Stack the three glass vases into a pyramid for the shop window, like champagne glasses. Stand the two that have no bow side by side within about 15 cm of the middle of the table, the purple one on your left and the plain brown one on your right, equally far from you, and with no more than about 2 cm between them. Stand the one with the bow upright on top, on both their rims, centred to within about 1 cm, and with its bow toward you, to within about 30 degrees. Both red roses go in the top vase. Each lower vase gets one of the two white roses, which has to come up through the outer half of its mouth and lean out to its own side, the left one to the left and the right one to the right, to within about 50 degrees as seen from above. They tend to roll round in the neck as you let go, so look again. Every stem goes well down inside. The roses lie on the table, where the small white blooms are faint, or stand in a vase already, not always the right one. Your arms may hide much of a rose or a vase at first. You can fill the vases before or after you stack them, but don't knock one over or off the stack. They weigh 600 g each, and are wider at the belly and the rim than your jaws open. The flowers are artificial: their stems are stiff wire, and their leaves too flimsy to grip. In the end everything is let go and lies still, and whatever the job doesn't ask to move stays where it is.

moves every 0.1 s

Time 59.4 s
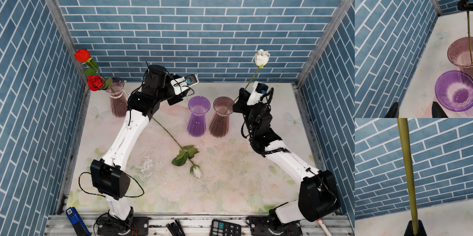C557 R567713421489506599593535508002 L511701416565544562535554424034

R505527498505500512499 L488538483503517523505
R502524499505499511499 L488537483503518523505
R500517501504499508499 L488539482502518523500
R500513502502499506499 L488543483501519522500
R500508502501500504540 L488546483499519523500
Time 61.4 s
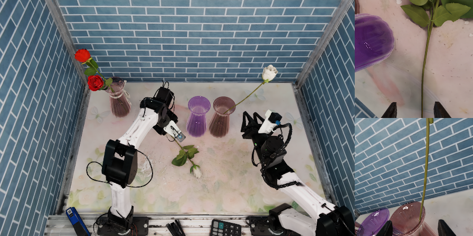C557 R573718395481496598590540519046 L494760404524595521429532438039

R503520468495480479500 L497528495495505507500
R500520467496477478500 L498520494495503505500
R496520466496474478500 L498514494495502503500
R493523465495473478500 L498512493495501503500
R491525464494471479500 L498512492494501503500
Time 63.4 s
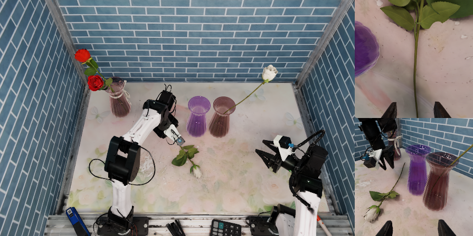C557 R579729366427518566567499574046 L493766402520597516425526439039

R494497491498495501500
R495497492498496501500
R495497493498497502500
R495497493497497502500
R496498494497498502500
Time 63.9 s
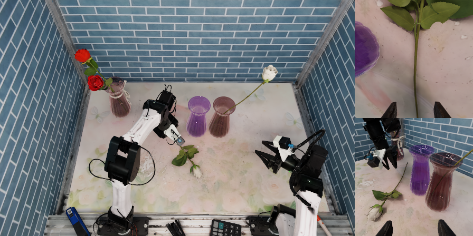C557 R579729365425518564565499576046 L493766402520597516425526439039

R497499495498498501500
R498501497
R499502498
hold
hold
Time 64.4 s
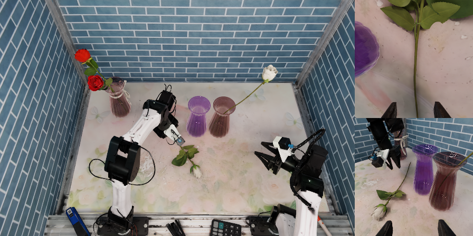C557 R578729364424518562564501577046 L493766402520597516425526439039

hold
hold
L502507502
L503515504
L507528506
L510538509
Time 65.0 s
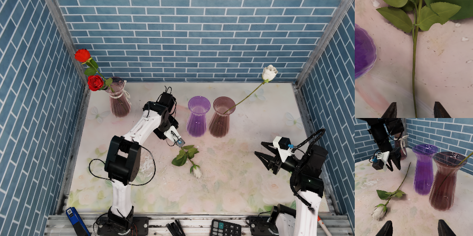C557 R578729364424518562564501577046 L494770402521596516425526440039

L509534509
L508537510
L507536511
L507537510
L508539509
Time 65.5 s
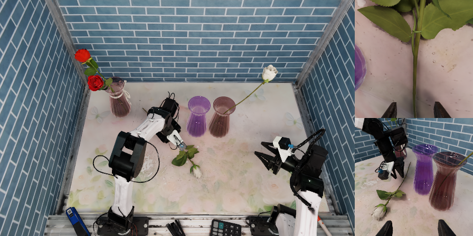C557 R578729364424518562564501577046 L497782404521596516424527441039

L507534508
L506529508
L503521506
L501515504499497501500
L500512502498498502500
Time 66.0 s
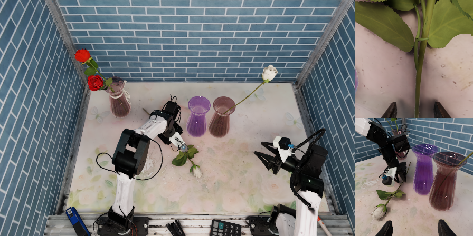C557 R578729364424518562564501577046 L498787406522596517424528441039

L499512501498498502500
L499511501498498502461
L499510502498498502461
L499508502499498502484
L499507502
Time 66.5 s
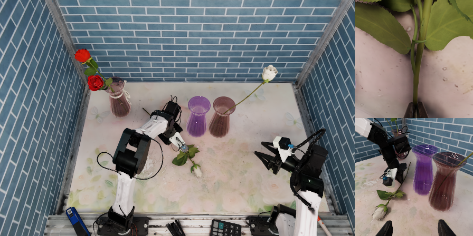C557 R578729364424518563564501577046 L499788406521596516425527440003

L499507501
L498507500
L498498500
L498488499
L499472499500499499498
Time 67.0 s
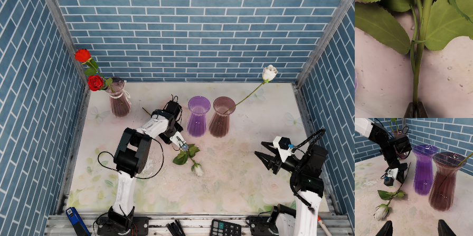C557 R578729364424518563564501577046 L499788407520597516425526439003

L502455499501499497498
L508434500504496490498
L514416502507493483498
L512426499507494484498
L515421499508492480498
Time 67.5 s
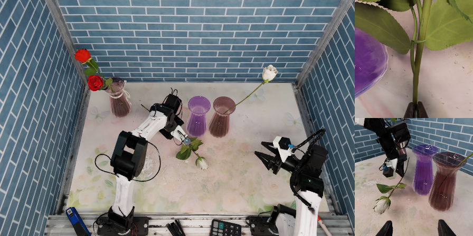C557 R578729364424518563564501577046 L501774407526595520431532435003

L517420499508490478498
L518416499508488475498
L515427500508491479498
L516423501509490477498
L516422503509489476498
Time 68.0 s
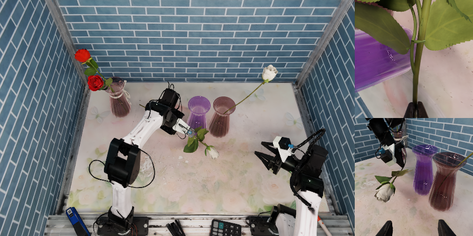C557 R578729364424518563564501577046 L505759407539588526448545427003

L516415505510487473498
L513424505510490477498
L513420506511490476498
L512418507511488475498
L509428505510491479498
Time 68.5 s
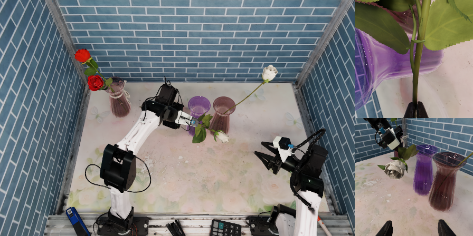C557 R578729364424518563564501577046 L509745409550579536470554421003

L509421506511490477498
L510414506511489475498
L508423504511492478498
L508417504511491476498
L505429501511494481498
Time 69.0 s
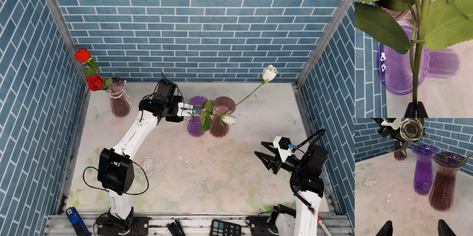C557 R578729364424518563564501577046 L512733411556570544492558419003

L506421502511492478498
L504428500512495482498
L505418501512493478498
L504425498513495481498
L505416499513493478498
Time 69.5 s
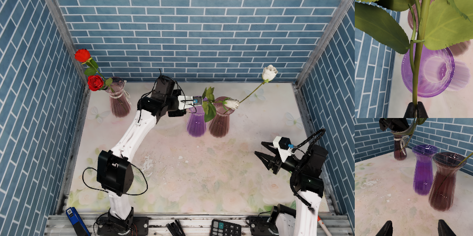C557 R578729364424518563564501577046 L513724414559562551510557418003

L504424497513495482498
L504415499513493478498
L502424497513495482498
L503416497513493479498
L501424495513495482498
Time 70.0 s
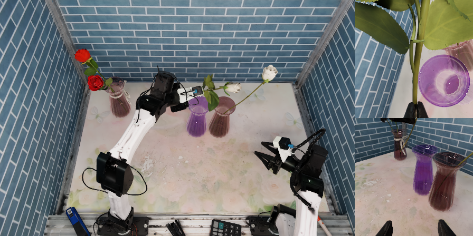C557 R578729364424518563564501577046 L515714417562554557526554420003

L502415496513493479498
L500425495513495482498
L500416496513492479498
L499426494513494483498
L499418495512492479498
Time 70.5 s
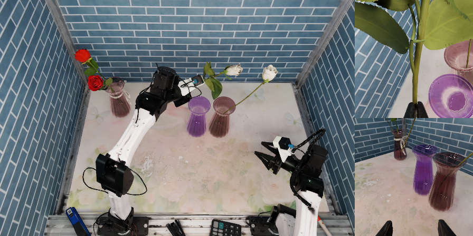C557 R578729364424518563564501577046 L517704419564545563541549423003

L498427494513495483498
L498420495512493479498
L499417497511491476498
L499425496511493479498
L500423497511492477498
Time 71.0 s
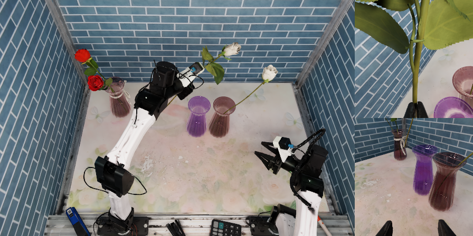C557 R578729364424518563564501577046 L518690420564532570557540429003

L499428499509491475498
L500423500508490472498
L499420499508490469498
L497418498508490468498
L495424497508490468498
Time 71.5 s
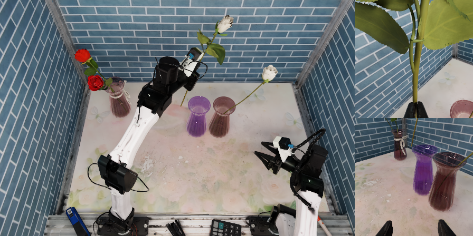C557 R578729364424518563564501577046 L521677423561518577574520436003

L495429496508491469498
L494441494508493474498
L493449493509495477498
L491453490510497483498
L491457489511498488498
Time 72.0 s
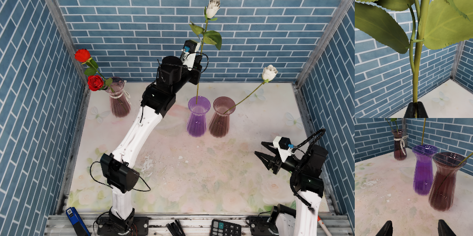C557 R578729364424518563564501577046 L522672425557509582582501443003

L491459487511499492498
L491459486511499493498
L491461486511500494498
L492461486511500494498
L492463486511500495498
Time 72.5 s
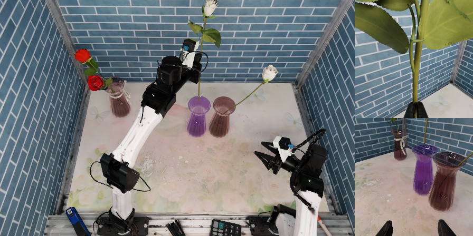C557 R578729364424518563564501577046 L522669426557505582582500443003

L492467486509500496498
L493473487507500497498
L495483492505500498498
L499495498
L502505503
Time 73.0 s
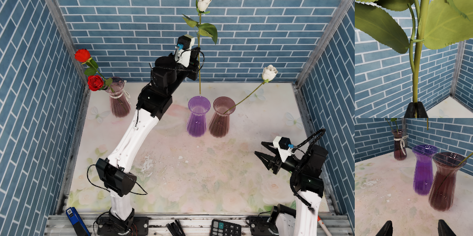C557 R578729364424518563564501577046 L519659421557494582582501443003

L503511505497500502498
L503512505497500502498
L503511505497500502498
L503511505497500502498
L503511505497500502498
L502510505
L502508504
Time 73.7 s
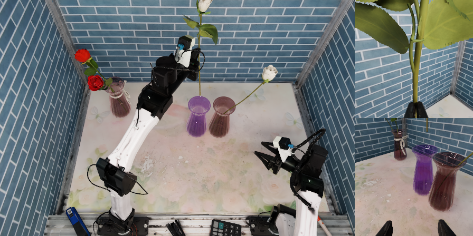C557 R578729364424518563564501577046 L520661422557496582582500443003

L501505503
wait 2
L499497499
L499497499
L500497499
L499497499
L499497499
L500497499
L500497499
L499497499
L500503498
L500510497
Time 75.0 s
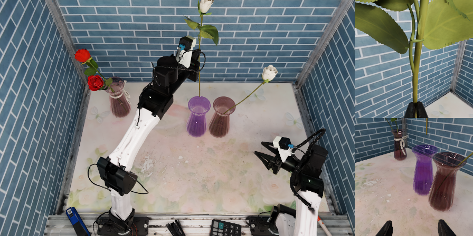C557 R578729364424518563564501577046 L520663423557498582582500443003

L500524496
L499530492
L497513489505500498498
L497504488508500496498
L496501488510500495498
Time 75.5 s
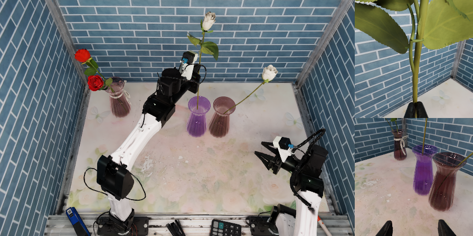C557 R578729364424518563564501577046 L522683424557506582582500443003

L496504487509500495498
L497510489508500496498
L499513491508500495498
L498511491507500495498
L498512491507500495498
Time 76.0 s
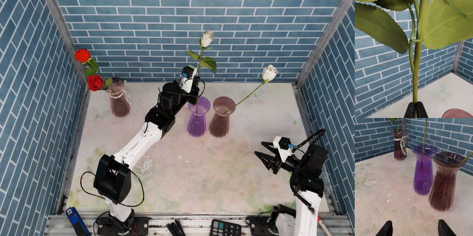C557 R578729364424518563564501577046 L522698423557505582582501443003

L498512491508499495498
L498509490508499495498
L497512492507500494498
L495513494506500493498
L495505495506500494498
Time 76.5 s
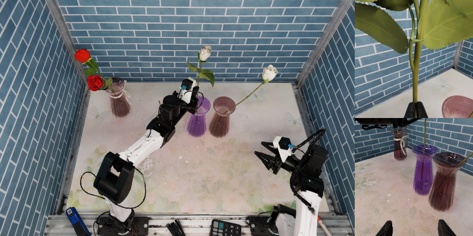C557 R578729364424518563564501577047 L522711421557503582582501443003

L493508498503500492498
L492510501501500489498
L491521503498500488498
L491530506496500488498
L494531505496500489498
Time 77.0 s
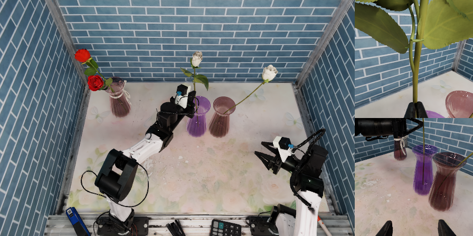C557 R578729364424518563564501577047 L519719422556500583583493444003

L496527503496501490498
L498513501498501492498
L498502500500501493498
L498497499501501495540
L498499499501501496540
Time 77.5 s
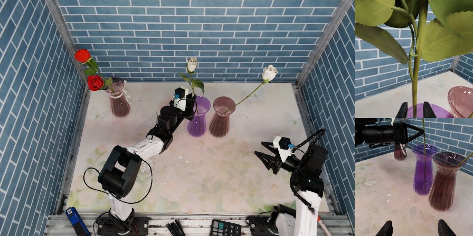C557 R578729364424518563564501577047 L519723423556498583582487444029

L498502499500501497530
L498504499499501498505
L498505499
L500504499
L500503499
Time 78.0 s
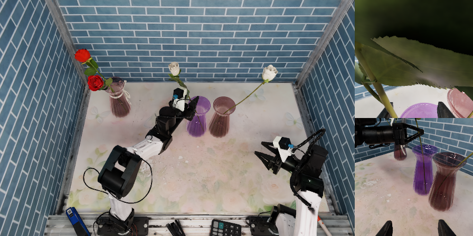C557 R578729364424518563564501577047 L518724422556497583582485444045

hold
L495502493
L490502486
L480504477
L472496471
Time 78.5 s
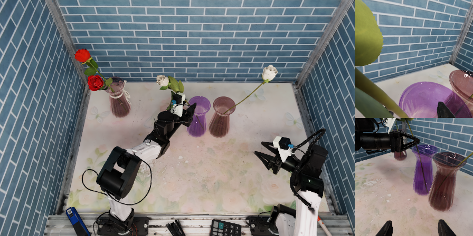C557 R578729364424518563564501577047 L515732418557504582582485444045

L470486471505499497500
L467486480507495497500
L465493487506491498500
L467498493505490499500
L466499500504484500507
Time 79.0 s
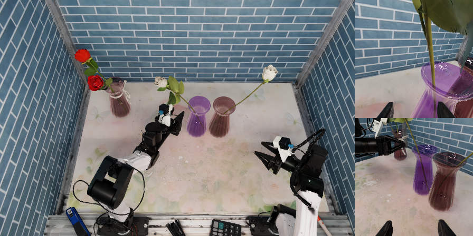C557 R578729364424518563564501577047 L502737412551503586585484450047

L464495507505479501507
L461493511505474502511
L458495514504472503507
L457499515503470504511
L457504516502470505507
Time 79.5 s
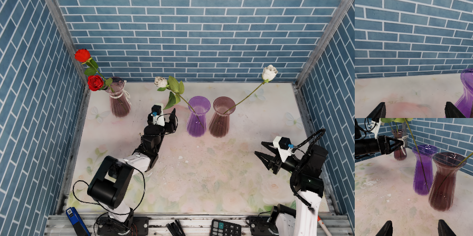C557 R578729364424518563564501577047 L490738416525501597596486475063

L458509517500469505511
L459508517500469505507
L459502517501469505511
L460496518502469505507
L460494517502469505511
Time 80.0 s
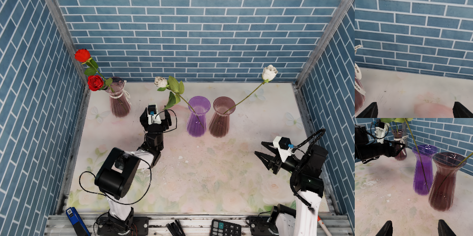C557 R578729364424518563564501577047 L477744422491505599599492509080

L459497517502469505507
L459500516501469505511
L459502515500469505507
L460501513500469504500
L460501512500469504500
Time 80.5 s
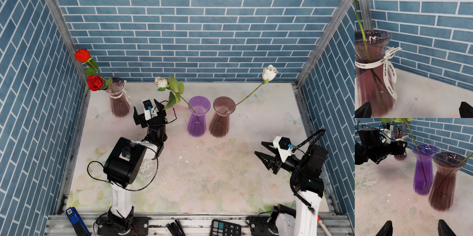C557 R578729364424518563564501577047 L463747429458502591590495543092

L460502512499469504500
L462503511498471504500
L471502506497478504500
L476502504497481504500
L480502504496483503500
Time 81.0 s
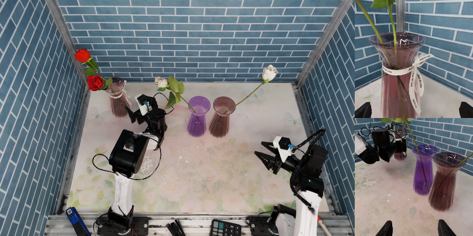C557 R578729364424518563564501577047 L452749434434500575575496566092

L482502506496485503500
L484503505496486503500
L488504503495490503500
L490505503494492503500
L491503503494493503500
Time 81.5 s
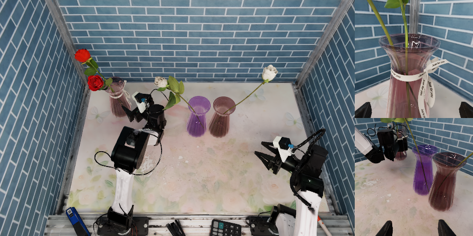C557 R578729364424518563564501577047 L447749436426499567567494574092

L491502505494493503500
L491504505494493503500
L492506505493493503500
L494506503493495503500
L497504502493496503500
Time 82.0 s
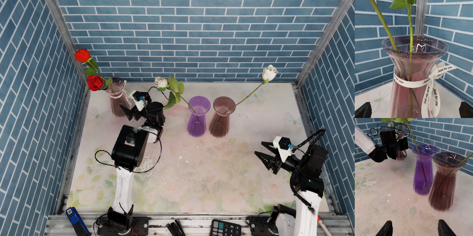C557 R578729364424518563564501577047 L444749437422499563563493578092

L498503501493497503500
L499503501493498503500
L499503502493498503500
L499503502493498503500
L499503501494498503500
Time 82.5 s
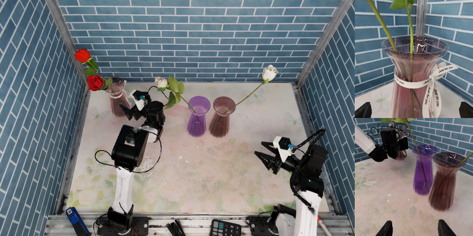C557 R578729364424518563564501577047 L444749437421499562562496579092

L500504501495499502500
L500505500496499502500
L500503500
hold
hold
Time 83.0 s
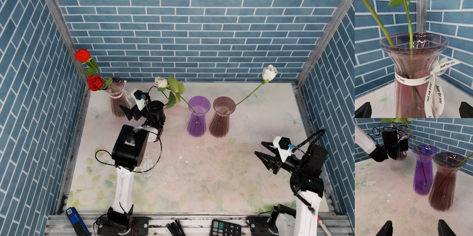C557 R578729364424518563564501577047 L444750437421500561561502579092

hold
hold
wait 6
L494498504
L488498508
L476498516
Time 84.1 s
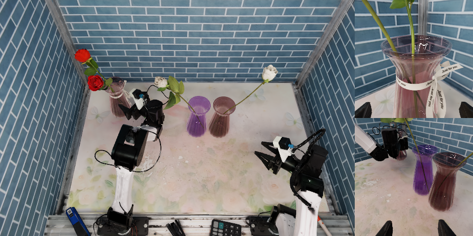C557 R578729364424518563564501577047 L442749438420500560560500580092

L468501523
L468504526
L472507527498503500500
L481507523497504500500
L487507520497504500500
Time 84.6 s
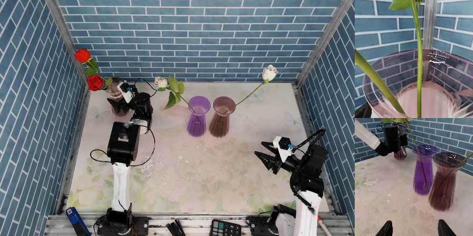C557 R578729364424518563564501577047 L428748447418499557557498582092

L495506513497504500500
L500506509498504500500
L503506505498504500500
L503506504498503500500
L502505503499502500460
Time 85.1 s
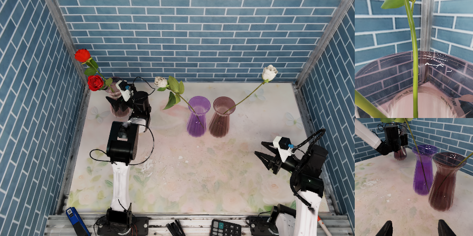C557 R578729364424518563564501577047 L427749449419499559559499581082

L502505503499502499460
L501505502499502499479
L501505501498501500484
L501505501499501500484
L500505501499500500484
L500496501
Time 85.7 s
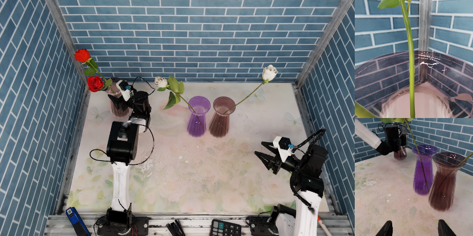C557 R578729364424518563564501577047 L427749449420500560560500580068

L500488501
L500474500
L500460499
L500447498
L501434496
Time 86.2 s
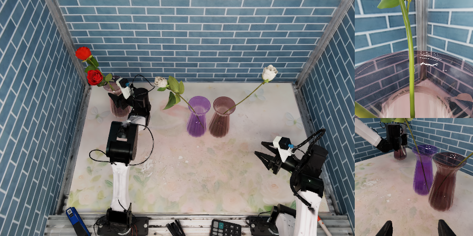C557 R578729364424518563564501577047 L428748451421504561561505579068

L500427495505500500490
L499428493509499500490
L499429492513498499490
L498429492517498499490
L498429492518498499490
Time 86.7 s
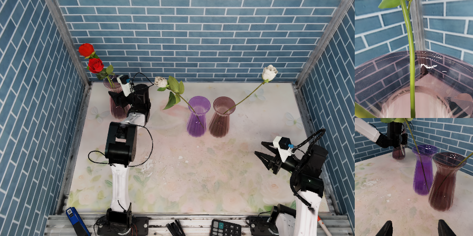C557 R578729364424518563564501577047 L428748452422510562562514577068

L498429492519498499490
L498430492519497499490
L498422492519497499490
L498424492519497499490
L497435492517498499490
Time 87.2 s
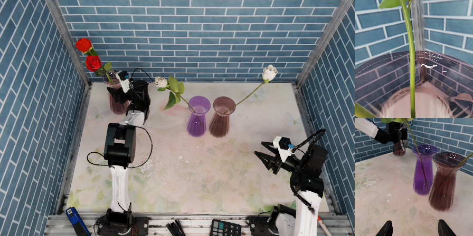C557 R578729364424518563564501577047 L428738452422506562562509578068

L497452492513498499490
L498468493510498499490
L499474495509498499490
L499474495509499499490
L499474495509499499490
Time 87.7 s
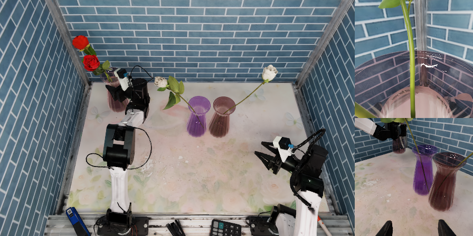C557 R578729364424518563564501577047 L428734451421505561561507579068

L499475496509499499490
L500478497508500499490
L500486499505500500490
L501496501
L501504502
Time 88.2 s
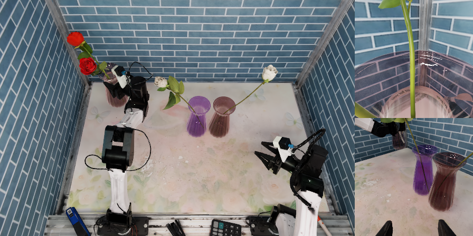C557 R578729364424518563564501577047 L427726449420500560560499580068

L501508503
L501508503
L501508503
L501508502
L501507502
L501508502
L501507502
L500507502
L504505494498504500490
L508502487497507500490
L514498475497512500490
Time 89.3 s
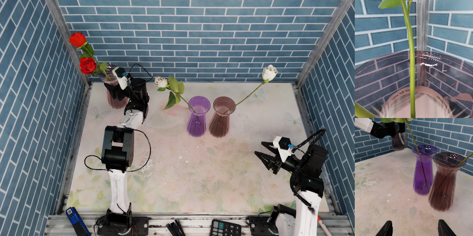C557 R578729364424518563564501577047 L428729448422502563563503578068

L517486464499514500490
L519475463503515499490
L522468463505516499490
L523472464505516498490
L524480463503517499490
